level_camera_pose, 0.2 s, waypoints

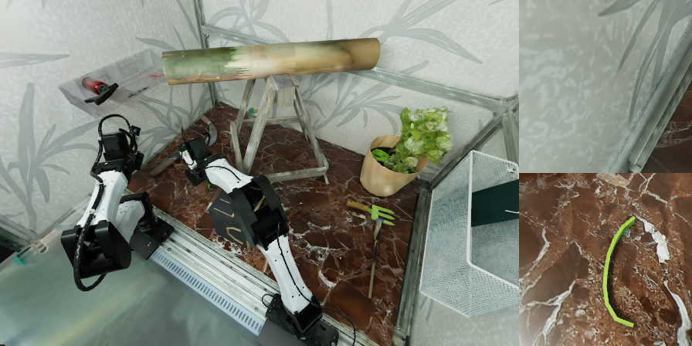R -243 682 540, -46 75 47, 71 0 71, 18. L -499 631 596, -42 53 74, 84 54 9, 22. Camera 782, 0 78 62, 100 0 0
R439671385454575547571500571018 L375658399458553574584554509022

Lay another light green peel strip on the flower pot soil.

R438674385454576545570500571019
